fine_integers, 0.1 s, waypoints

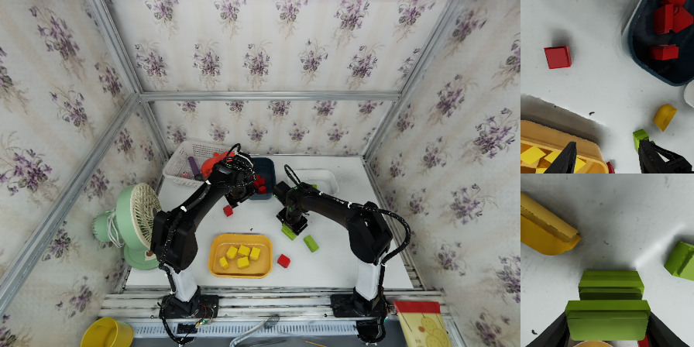R 279 -74 59, 0 1 -100, -72 -69 -1, 63. L 348 122 166, 23 -12 -97, 51 -83 22, 51. Camera -123 64 889, 64 -1 -77, -1 -100 1
27890,-7444,5927,-28814,12361,26,6256,34820,12195,16562,28302,8285,2792,5148

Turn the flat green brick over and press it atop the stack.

27615,-7614,5427,-28829,12235,128,2156,34775,12285,16531,28277,8311,2758,5132
